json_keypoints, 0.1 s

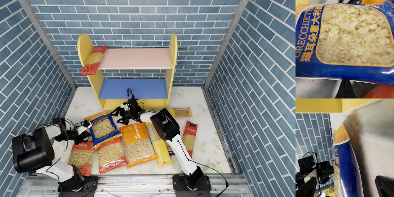R 394 160 51, 0 93 -36, -3 -36 -93, 92. L 272 312 41, 36 -57 -74, -83 -56 3, 0. Camera -123 -65 881, 64 -1 -77, -1 -100 0
{"right": {"points": [394.1, 48.3, 94.4, 395.2, 180.5, 103.4, 392.4, 139.9, -1.4]}, "left": {"points": [229.0, 381.3, 129.1, 263.3, 306.7, 41.0, 279.9, 317.9, 40.3]}}

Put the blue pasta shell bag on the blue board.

{"right": {"points": [391.8, 60.4, 88.6, 385.3, 192.5, 97.6, 385.0, 151.8, -7.2]}, "left": {"points": [234.9, 378.2, 119.5, 268.9, 302.1, 32.5, 285.8, 312.8, 32.1]}}
